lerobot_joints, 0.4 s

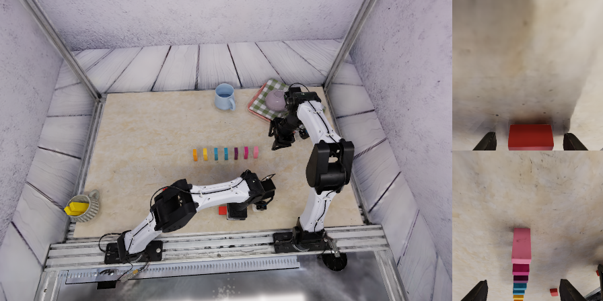R joints 3 112 97 -77 -21 88, 365 -237 121, -2 35 -94, -100 -5 0, 59. L joints -72 132 105 -78 -5 19, 130 -55 17, 1 26 -97, -100 3 0, 52. Camera -116 -20 955, 48 -3 -88, -6 -100 0
{"right_j1.pos": 2.7, "right_j2.pos": 112.2, "right_j3.pos": 97.1, "right_j4.pos": -77.1, "right_j5.pos": -21.2, "right_j6.pos": 87.8, "right_grip.pos": 66, "left_j1.pos": -71.9, "left_j2.pos": 132.1, "left_j3.pos": 105.1, "left_j4.pos": -77.7, "left_j5.pos": -4.9, "left_j6.pos": 18.9, "left_grip.pos": 58}

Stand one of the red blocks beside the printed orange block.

{"right_j1.pos": 2.7, "right_j2.pos": 112.2, "right_j3.pos": 97.1, "right_j4.pos": -77.1, "right_j5.pos": -21.2, "right_j6.pos": 87.8, "right_grip.pos": 67, "left_j1.pos": -72.0, "left_j2.pos": 131.9, "left_j3.pos": 105.4, "left_j4.pos": -78.1, "left_j5.pos": -4.9, "left_j6.pos": 18.9, "left_grip.pos": 22}
